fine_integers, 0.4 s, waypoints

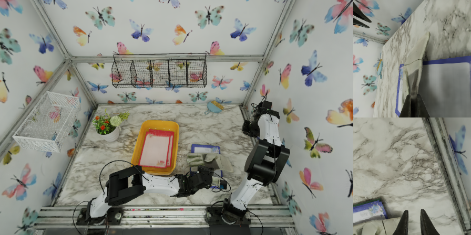R 374 -459 151, 27 -3 -96, -38 -92 -7, 19. L 189 -242 89, 59 -66 -46, -61 1 -79, 9. Camera -120 -65 901, 63 0 -77, -1 -100 -1
37418,-45926,15145,-30294,6108,-4202,1920,18860,-24245,8875,-14553,21243,-15422,920

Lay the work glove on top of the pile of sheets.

37407,-45921,15141,-30307,6109,-4219,2000,17308,-23955,5633,-16440,22514,-14298,0
